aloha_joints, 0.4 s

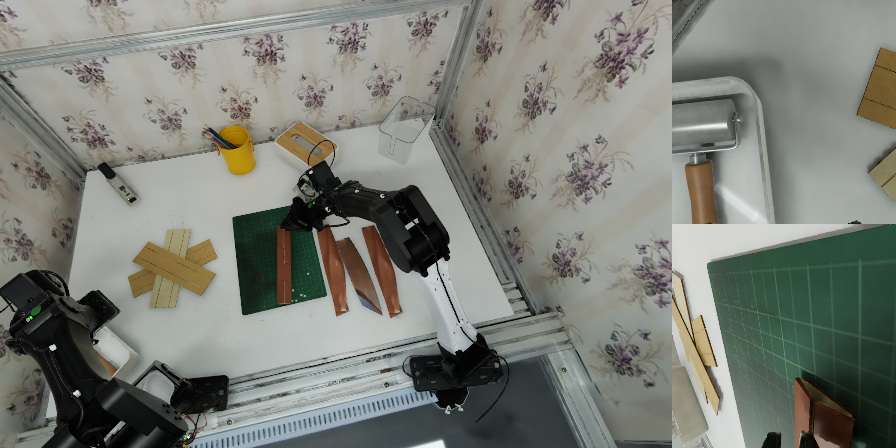R joints 30 136 93 -15 -44 45, 403 67 33, -1 79 -61, -2 -61 -79, 8. L joints 46 57 40 -47 0 2, 159 470 118, 29 31 -91, 70 -71 -1, 55. Camera -96 -36 877, 50 -3 -86, -9 -100 -1
[0.801, 1.000, 0.699, -0.828, 0.001, 0.027, 0.62, 0.519, 2.374, 1.625, -0.258, -0.766, 0.785, 0.08]

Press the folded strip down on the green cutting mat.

[1.289, 0.834, 0.573, -0.813, 0.207, 0.370, 0.49, 0.519, 2.375, 1.625, -0.258, -0.766, 0.785, 0.08]
